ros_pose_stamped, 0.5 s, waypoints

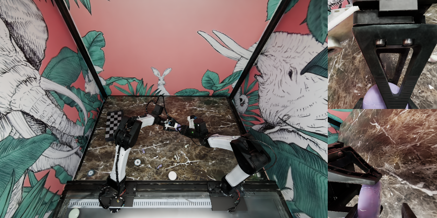R 350 -67 78, 54 64 -54, 10 -69 -72, 47. L 369 -46 78, -16 -91 -38, -82 33 -46, 49. Camera -126 53 887, 63 -1 -77, 0 -100 0
right_pose: {position: {x: 0.3498, y: -0.0667, z: 0.0782}, orientation: {x: -0.876, y: 0.067, z: -0.278, w: 0.388}}
right_gripper: {position: 0.0468}
left_pose: {position: {x: 0.3693, y: -0.0461, z: 0.0784}, orientation: {x: 0.354, y: -0.750, z: 0.457, w: 0.320}}
left_gripper: {position: 0.0491}

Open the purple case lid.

right_pose: {position: {x: 0.3540, y: -0.0614, z: 0.0853}, orientation: {x: -0.870, y: 0.064, z: -0.287, w: 0.397}}
right_gripper: {position: 0.0457}
left_pose: {position: {x: 0.3696, y: -0.0466, z: 0.0790}, orientation: {x: 0.357, y: -0.749, z: 0.455, w: 0.323}}
left_gripper: {position: 0.0382}
